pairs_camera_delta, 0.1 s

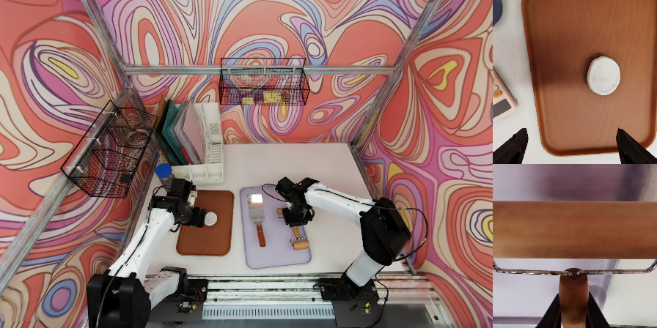R 195 248 843, 4 68 74, 99 -14 7, 22. L -215 215 812, 4 39 92, 99 8 -8, 84. Camera 870, -1 -64 -77

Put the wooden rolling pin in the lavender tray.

R: position x=-32 y=+19 z=+22 rotation rx=+1.7 ry=+0.7 rz=+3.1 grip=-22 | L: position x=+0 y=+0 z=+0 rotation rx=-0.1 ry=+0.0 rz=+0.0 grip=+1
